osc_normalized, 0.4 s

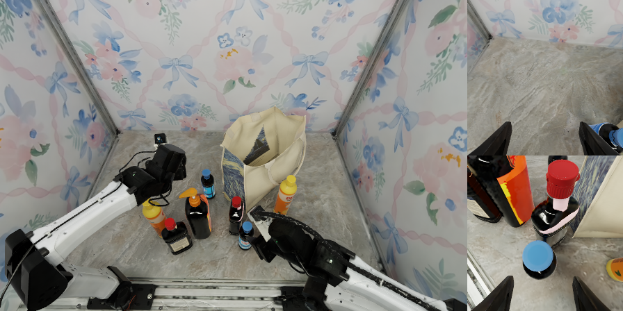R 153 -121 165, 55 53 -65, 70 -71 1, 59. L 358 175 238, 79 16 -58, 18 -98 -2, 70. Camera -112 -52 856, 64 1 -77, 1 -100 0

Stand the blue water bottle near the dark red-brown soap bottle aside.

[0.087, 0.104, -0.096, 0.009, 0.004, -0.005, -0.26, 0.000, 0.000, 0.000, 0.000, 0.000, 0.000, -0.52]
